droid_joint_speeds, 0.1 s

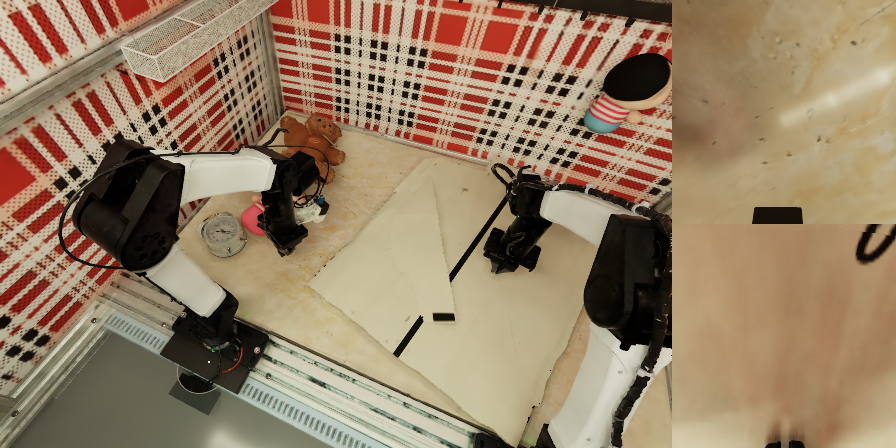R joints 15 122 88 -57 0 26, 381 -198 24, -2 0 -100, -18 -98 1, 6. L joints -11 84 50 -58 -1 17, 217 264 63, -4 1 -100, -47 -88 1, 17. Camera -116 -7 700, 55 24 -80, 40 -92 0

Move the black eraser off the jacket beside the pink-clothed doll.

[0.08, 0.06, 0.10, -0.04, 0.01, 0.26, 1.00, 0.19, -0.24, -0.23, 0.00, 0.01, 0.11, 0.98]
